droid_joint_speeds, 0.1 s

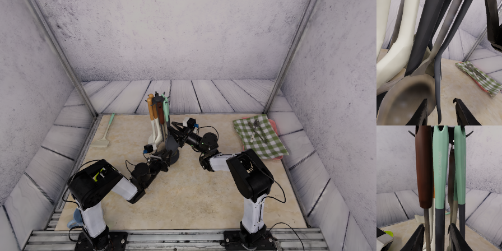R joints 29 109 54 72 -31 11, 397 14 275, 47 84 28, 87 -49 -1, 28. L joints -39 107 26 78 -9 -26, 355 47 135, 86 -51 -2, -45 -79 42, 33. Camera -148 -54 891, 67 0 -74, -1 -100 0

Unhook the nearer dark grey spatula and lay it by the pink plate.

[0.04, 0.06, 0.12, -0.07, 0.02, -0.01, 0.68, 0.01, 0.06, 0.12, -0.06, 0.01, 0.00, 0.62]
